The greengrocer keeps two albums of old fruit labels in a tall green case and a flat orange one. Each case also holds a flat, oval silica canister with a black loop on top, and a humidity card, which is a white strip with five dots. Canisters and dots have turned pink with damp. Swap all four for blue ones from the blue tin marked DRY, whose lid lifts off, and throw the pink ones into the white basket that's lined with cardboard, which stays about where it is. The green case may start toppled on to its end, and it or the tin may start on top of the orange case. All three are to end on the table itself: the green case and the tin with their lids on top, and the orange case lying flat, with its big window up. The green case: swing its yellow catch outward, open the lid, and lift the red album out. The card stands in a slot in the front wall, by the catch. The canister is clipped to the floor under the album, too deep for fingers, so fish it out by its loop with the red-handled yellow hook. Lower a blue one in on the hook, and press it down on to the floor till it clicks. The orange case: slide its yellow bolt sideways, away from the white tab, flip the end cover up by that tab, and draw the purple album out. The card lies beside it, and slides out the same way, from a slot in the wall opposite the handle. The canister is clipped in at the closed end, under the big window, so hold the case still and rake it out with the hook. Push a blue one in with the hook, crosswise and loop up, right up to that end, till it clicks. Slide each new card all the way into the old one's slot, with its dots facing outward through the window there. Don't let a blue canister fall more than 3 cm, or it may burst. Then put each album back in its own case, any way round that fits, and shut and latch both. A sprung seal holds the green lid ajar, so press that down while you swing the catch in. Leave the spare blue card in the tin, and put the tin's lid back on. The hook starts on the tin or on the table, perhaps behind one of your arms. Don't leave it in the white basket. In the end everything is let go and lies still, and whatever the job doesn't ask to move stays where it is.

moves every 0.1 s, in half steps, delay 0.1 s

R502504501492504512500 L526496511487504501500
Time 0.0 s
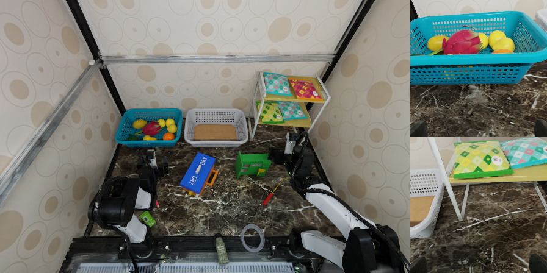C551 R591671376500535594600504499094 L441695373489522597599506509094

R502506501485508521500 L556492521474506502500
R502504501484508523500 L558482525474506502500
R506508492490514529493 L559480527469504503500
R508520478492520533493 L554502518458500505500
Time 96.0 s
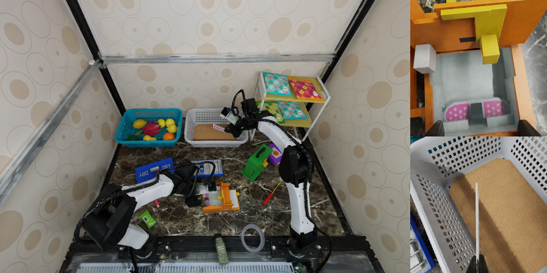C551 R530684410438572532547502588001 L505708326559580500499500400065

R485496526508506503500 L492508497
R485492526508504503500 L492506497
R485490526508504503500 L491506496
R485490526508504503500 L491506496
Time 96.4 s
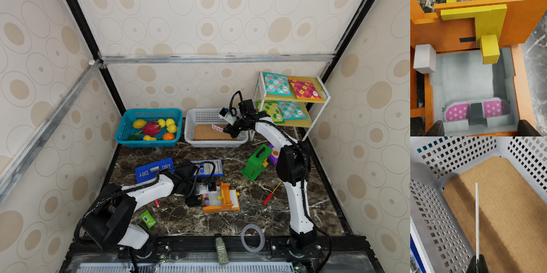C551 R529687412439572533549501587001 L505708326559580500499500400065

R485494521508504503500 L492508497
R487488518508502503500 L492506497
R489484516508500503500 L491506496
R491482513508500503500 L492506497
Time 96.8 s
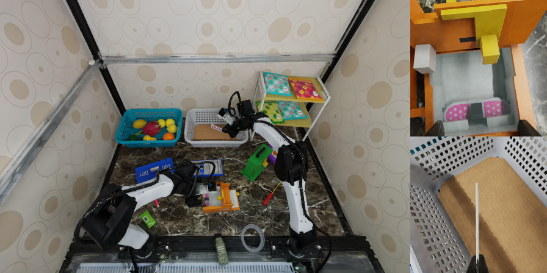C551 R528689413440573534551501586001 L505708326559580500499500400065

R491480513507500505500 L492506497
R493482510507500505500 L492506497
R490482510507500505500 L492506497
R492482509507500505500 L492506497
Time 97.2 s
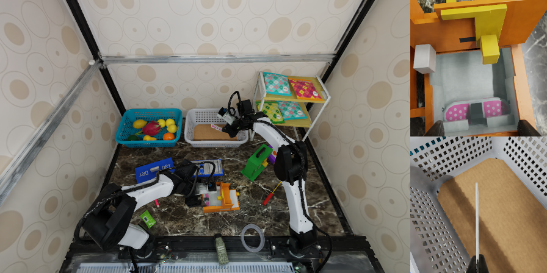C551 R527689414440572535551500586001 L505708326559580499499500400065

R493486507 L492506497
R495490504 L492506497
R497494501 L492506497
R498496499 L492506497
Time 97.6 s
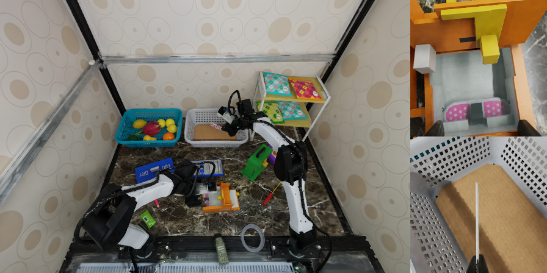C551 R527687415439571537551499586001 L505708326559580499499500400065

L492506497
L492506497
L492506497
L492506497
L492506497
L492506497
L492506497
L492506497
L492506497
R501498498498498499530 L492506497
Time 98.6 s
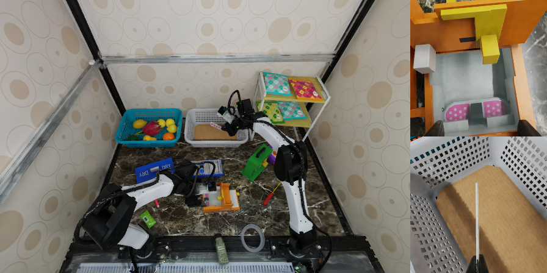C551 R526687415439570537551499586001 L505708326559580499499500400065

R501498498498498499530 L492506497
R511472491498510499520 L492506497
R523448482498520499500 L492506497
R533436462498536499500 L492506497
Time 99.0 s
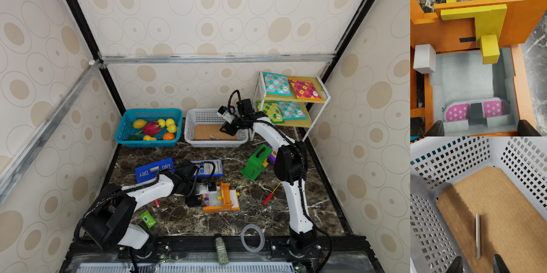C551 R526687415439570537552500586029 L505708326559580499499500400065

R544424450501548498500 L492506497
R549420444506554499500 L492506497
R552426449510556500500 L492506497
R546450469510548500500 L492506497
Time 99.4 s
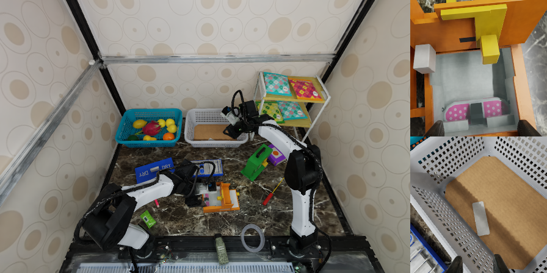C551 R531679404447572544566502575029 L505708326559580499499500400065

R552464468507548500500 L492506497
R552472463507548500500 L492506497
R553478459506546499500 L492506497
R552468453510546500505 L492506497
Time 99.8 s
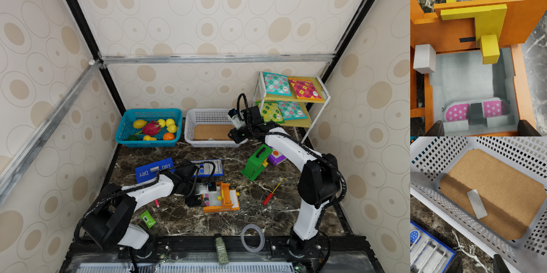C551 R537676395458573553580502560029 L505708326559580499499500400065

R556466451512548501505 L492506497
R556474451510546500500 L492506497
R559480451508546498500 L492506497
R561488447508548498500 L492506497
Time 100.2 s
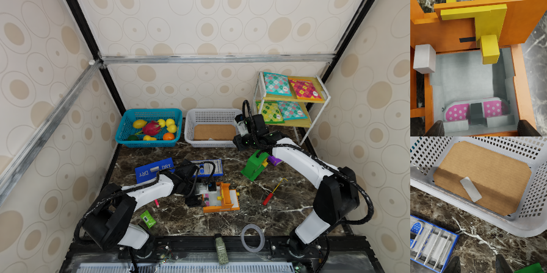C551 R542673384467572561589502546034 L505708326559580499499500400065

R561496447507548497500 L492506497
R561500443507548497500 L492506497
R564504442507550497500 L492506497
R568512440505548496500 L492506497
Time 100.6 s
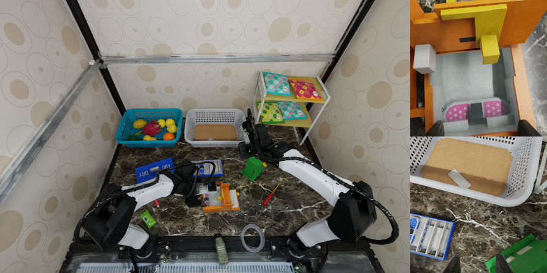C551 R548672373478571567596502529034 L505708326559580499499500400065

R570520437503550495505 L492506497
R572526435503552495505 L492506497
R572530435502550494500 L492506497
R574534435503552492500 L492506497
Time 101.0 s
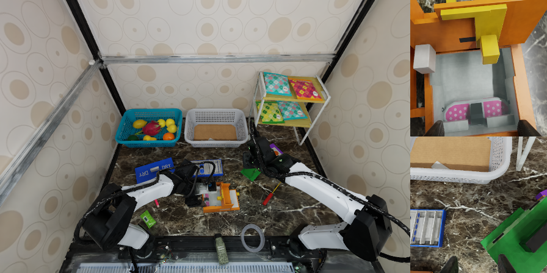C551 R554675362490571570599503512038 L505708326559580499499500400065

R576536436503552492500 L492506497
R576538436504552491500 L492506497
R577542434502552490500 L492506497
R579544435502554490500 L492506497
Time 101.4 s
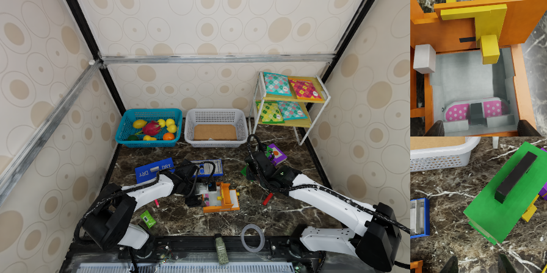C551 R559681351502572570600503493038 L505708326559580499499500400065

R578544437504552488500 L492506497
R581546439505554489500 L492506497
R581546439506554487500 L492506497
R578540447507550486500 L492506497
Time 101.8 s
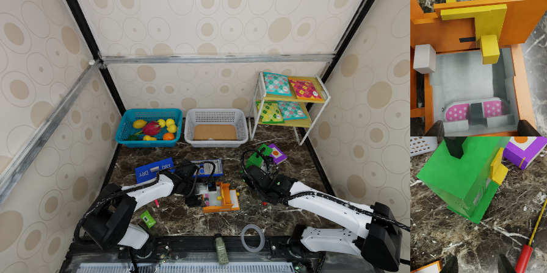C551 R565689341516574566596503473038 L505708326559580499499500400065

R572536455507548486500 L492506497
R568534465507544483500 L492506497
R565532469506540480500 L492506497
R560524473506534480500 L492506497
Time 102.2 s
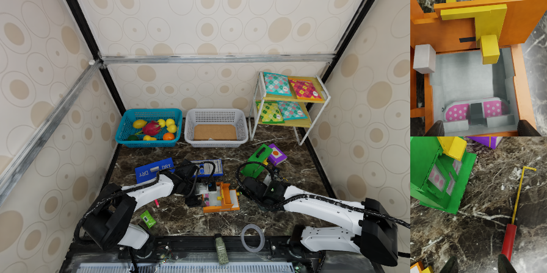C551 R570695334527575561589504455038 L505708326559580499499500400065

R554514482508524481500 L492506497
R551510486506522480500 L492506497
R550508491508520478500 L492506497
R546510493506520477500 L492506497
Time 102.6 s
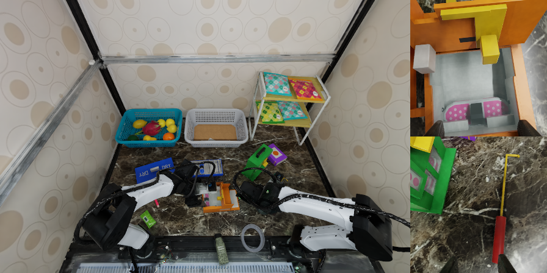C551 R573699331534575557582506444038 L505708326559580499499500400065

R546508493504520476500 L492506497
R546508493504520476500 L492506497
R546506493504518476500 L492506497
R542500495503514478500 L492506497
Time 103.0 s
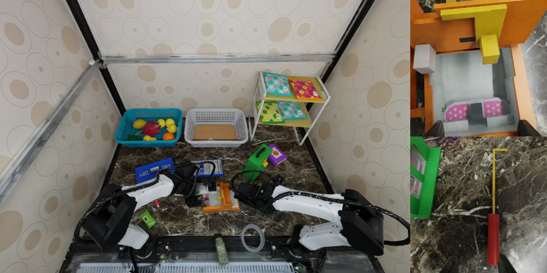C551 R574702330540575553576505436038 L505708326559580499499500400065

R539494496503508478500 L492506497
R538490497503504478500 L492506497
R536488498502502477500 L492506497
R536488498502500477500 L492506497
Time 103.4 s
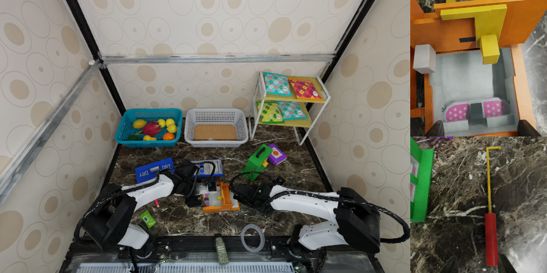C551 R575703330541575552574506433038 L505708326559580499499500400065

R536488498502500477500 L492506497
R532488500503500478500 L492506497
R526490501503498482500 L492506497
R517494500502498487500 L492506497
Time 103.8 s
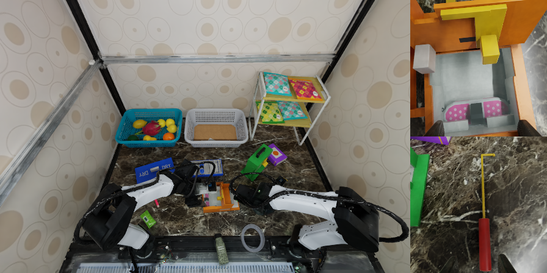C551 R577702329546572552574502432038 L505708326559580499499500400065

R510496500502498494500 L492506497
R506500499 L492506497
R504502498 L492506497
L492506497
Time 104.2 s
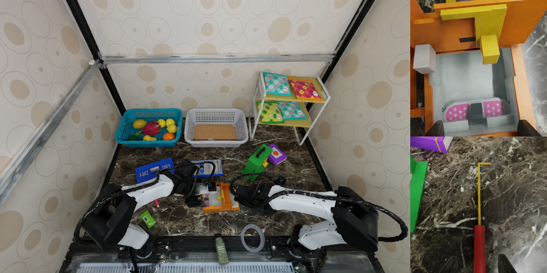C551 R579702330549569553574499433038 L505708326559580499499500400065

L492506497
L492506497
L492506497
L492506497
L492506497
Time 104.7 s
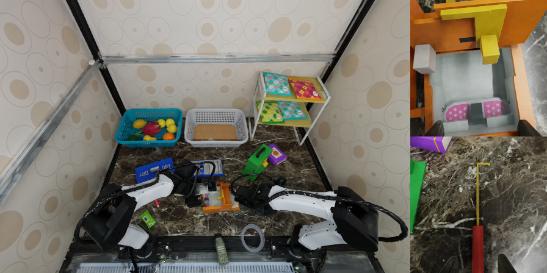C551 R580702329549569553574499433038 L505708326559580499499500400065

L492506497
L492506497
L492506497
L492506497
L492506497
L492506497
L492506497
R506528512 L492506497
R515548520 L492506497
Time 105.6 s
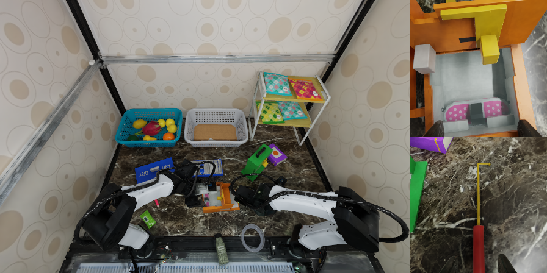C551 R579702330549569554574500433038 L505708326559580499499500400065

R517554521 L492506497
R507550525 L492506497
R498544528 L492506497
R497534525 L492506497
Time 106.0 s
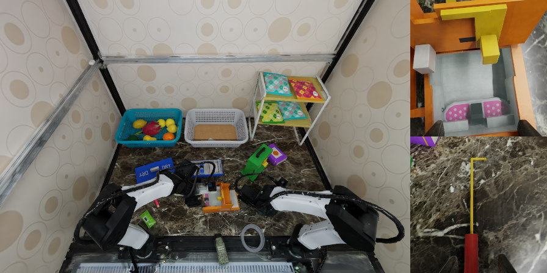C551 R584710331549570552573498432038 L505708326559580499499499400065

R497528522 L492506497
R496524519 L492506497
R500518514 L492506497
R501516513 L492506497
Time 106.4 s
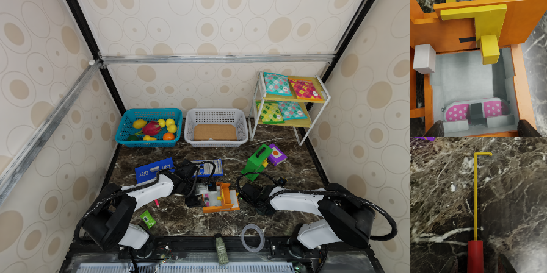C551 R584714333548570553574499433038 L505708326559580499499499400065

R502516511 L492506497
R502516511 L492506497
R503518509 L492506497
R502518511 L492506497
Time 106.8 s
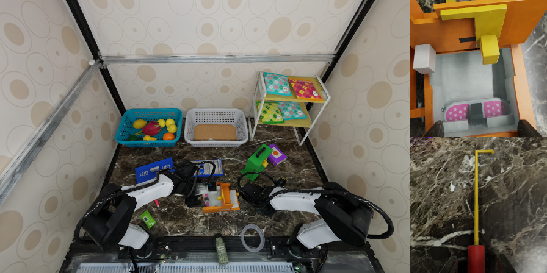C551 R584716334548570553574500433038 L505708326559580499499499400065

R503518509 L492506497
R502514508 L492506497
R500508507 L492506497
R500506507 L492506497
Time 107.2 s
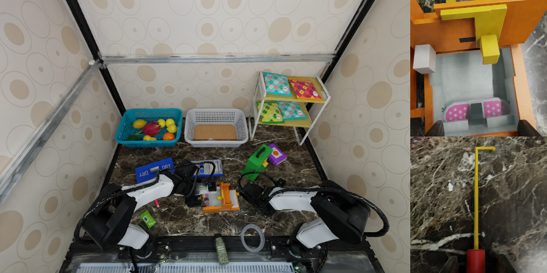C551 R585718335548570553574500433038 L505708326559580499499499400065

R501504506 L492506497
R502504504 L492506497
R503504502 L492506497
R502504501499502497462 L492506497
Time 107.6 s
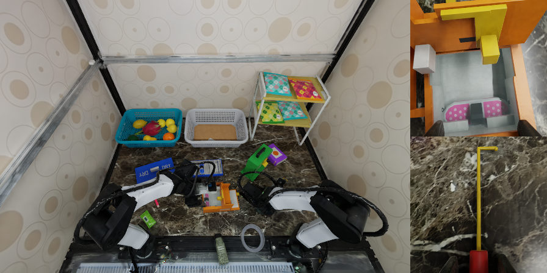C551 R585718336548570553574500433038 L505708326559580499499499400065

R501502503501502498462 L492506497
R501500503501502498484 L492506497
R499500502500500500486 L492506497
R499500502500500500486 L492506497
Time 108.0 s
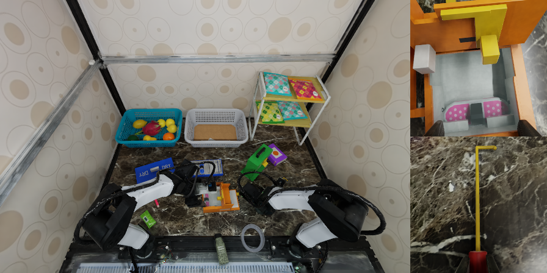C551 R585719336548570553574499433015 L505708326559580499499499400065

R499500502500502500486 L492506497
L492506497
L492506497
L492506497
L492506497
L492506497
L492506497
L492506497
L492506497
R498472499 L492506497
R498442499499500502490 L492506497
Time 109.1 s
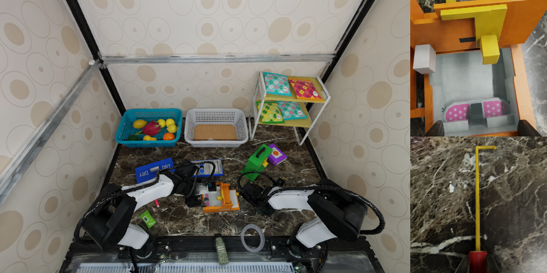C551 R585718336549569553574499433016 L505708326559580499499499400065

R498432496498486510490 L492506497
R497434493499472519490 L492506497
R504456481492458519490 L492506497
R506480467485448511490 L492506497
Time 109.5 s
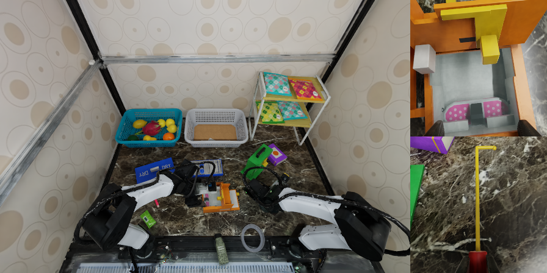C551 R585708336540570558578507438016 L505708326559580499499499400065

R501492464481442506490 L492506497
R493494468482438505490 L492506497
R490496469482436505490 L492506497
R487498469482434502490 L492506497
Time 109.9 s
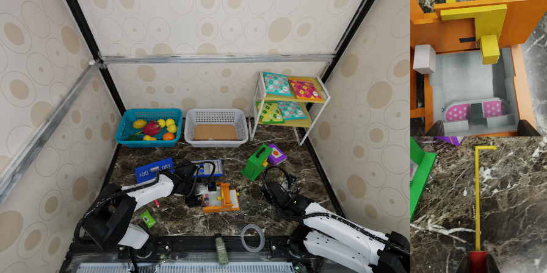C551 R588705332523575562589509456015 L505708326559580499499499400065

R483500471484432501490 L492506497
R481500472486430500490 L492506497
R477502474487428501490 L492506497
R470498477491426503490 L492506497
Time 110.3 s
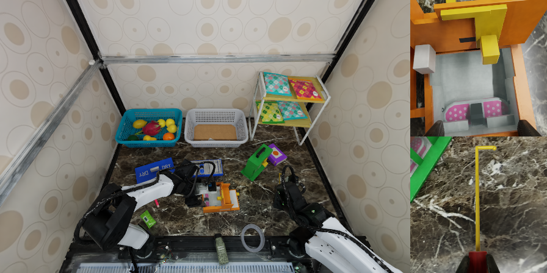C551 R590704328508578561597507479015 L505708326559580499499499400065

R465496481495422504490 L492506497
R461492483497420505490 L492506497
R457490488501420506490 L492506497
R454484493505418506490 L492506497
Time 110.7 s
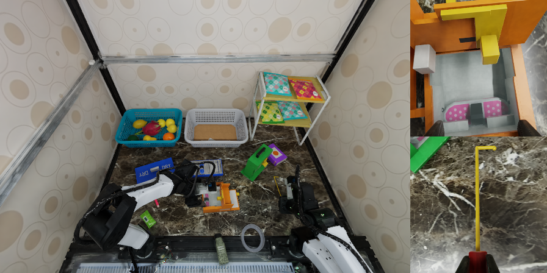C551 R591706324494583555600505503015 L505708326559580499499499400065

R452478499509418508490 L492506497
R453474501512418511490 L492506497
R453466509516420511490 L492506497
R452458513522420510490 L492506497
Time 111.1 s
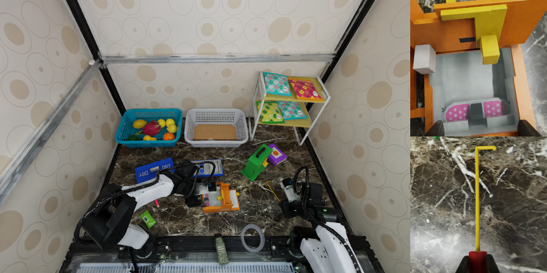C551 R590708321478587545595507531015 L505708326559580499499499400065

R453458516525420513490 L492506497
R455462515525424513490 L492506497
R458466515524426514490 L492506497
R458466515526428515490 L492506497
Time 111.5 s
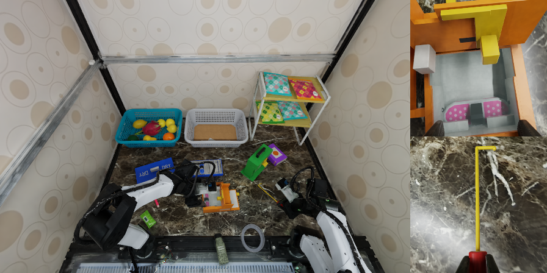C551 R588708321464586536580509559015 L505708326559580499499499400065

R460466516527430517490 L492506497
R460468516529432518490 L492506497
R459470513528432519490 L492506497
R459474513527434521490 L492506497
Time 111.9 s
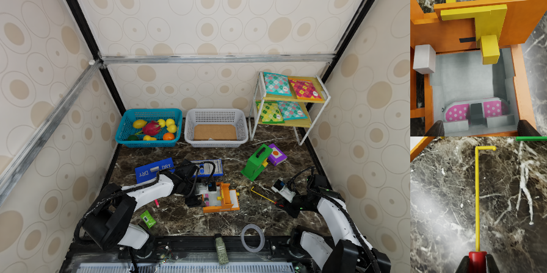C551 R585708321451584525558509581016 L505708326559580499499499400065

R458476512527438524490 L492506497
R457480509527440524490 L492506497
R455484505526440525490 L492506497
R452484506525444527490 L492506497
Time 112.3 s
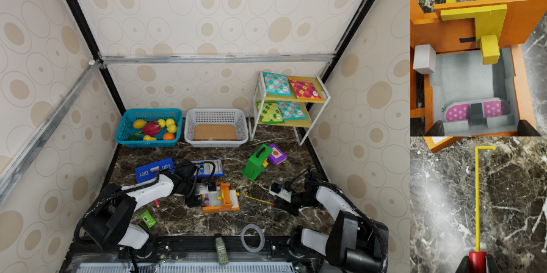C551 R583711321442580512532508594016 L505708326559580499499499400065

R457480506522458525490 L492506497
R458478508520468521490 L492506497
R462474510518476520490 L492506497
R462476510514478519490 L492506497
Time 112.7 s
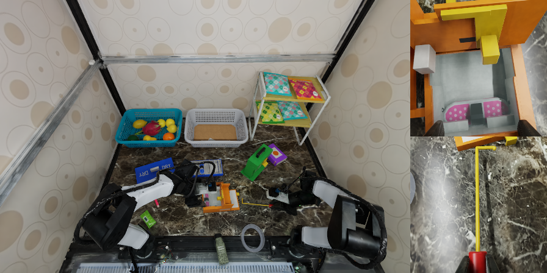C551 R580712320437578503510505599016 L505708326559580499499499400065

R462478510511482520490 L492506497
R460480509509482518490 L492506497
R461480507509484518490 L492506497
R467476509509488518490 L492506497
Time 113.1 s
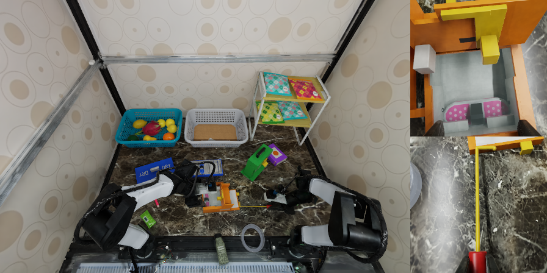C551 R577714319437577497499503600016 L505708326559580499499499400065

R473474511506494519490 L492506497
R476474510505498518490 L492506497
R476474510505500518490 L492506497
R477472508505500518490 L492506497
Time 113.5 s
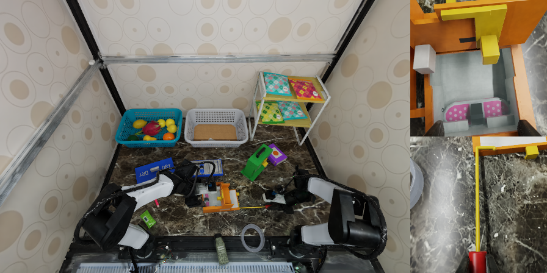C551 R576714319436577496496502600016 L505708326559580499499499400065

R477472508505500518490 L492506497
R478474507504500515490 L492506497
R482480502503500514490 L492506497
R487484498500500510490 L492506497
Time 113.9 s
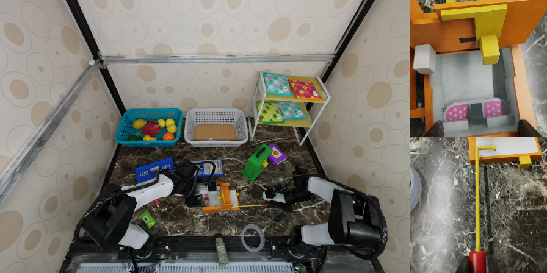C551 R574712321433574497495500600016 L505708326559580499499500400065

R492490497500502507490 L492506497
R496494499 L492506497
L492506497
L492506497
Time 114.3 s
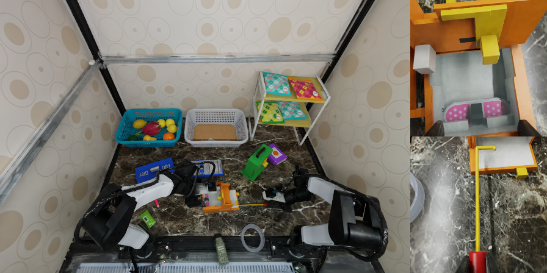C551 R573710321430572497496499600016 L505708326559580499499499400065

L492506497
L492506497
L492506497
L492506497
R491504503497498498490 L492506497
R480506508497494498490 L492506497
R470508516498492496490 L492506497
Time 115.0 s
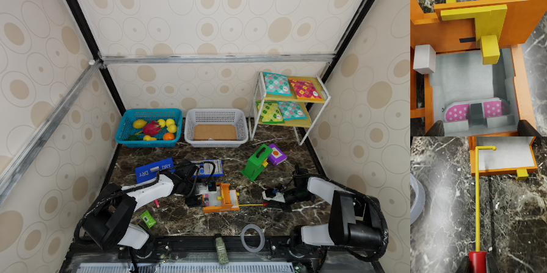C551 R572710320430571496494500600016 L505708326559580499499500400065

R467508526501494496490 L492506497
R465508529 L492506497
R464508531502500497490 L492506497
R451508525 L492506497
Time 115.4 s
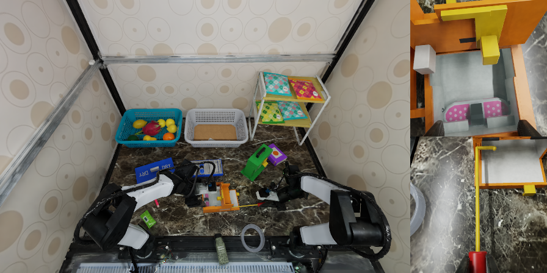C551 R566711321432572491488501599016 L505708326559581500499500400065

R435506521 L492506497
R424504518 L493506495
R430504513502506504490 L493506495
R449504511501510503490 L493506495
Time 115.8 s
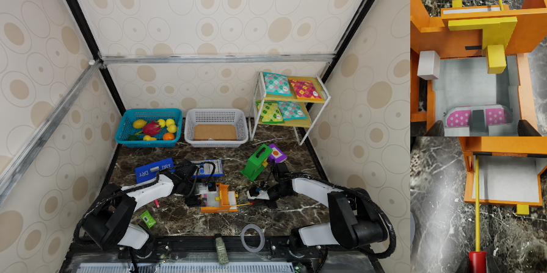C551 R557712322433573489485501599016 L505708326559581500499500400065

R459504510502510501490 L493506495
R466504511504510501490 L493506495
R469504510504508501490 L493506495
R475504512507506500490 L493506495
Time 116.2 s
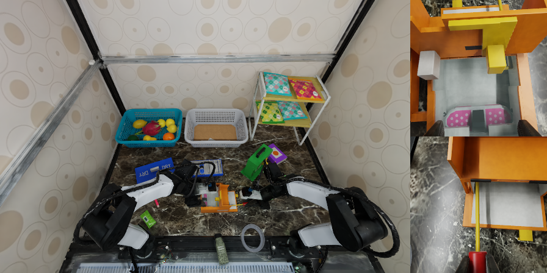C551 R550711321432572488487504599016 L505708326559581500499500400065

R479506512506506499490 L493506495
R484508513508504498490 L493506495
R484508513508504498490 L493506495
R484508513508504498490 L493506495
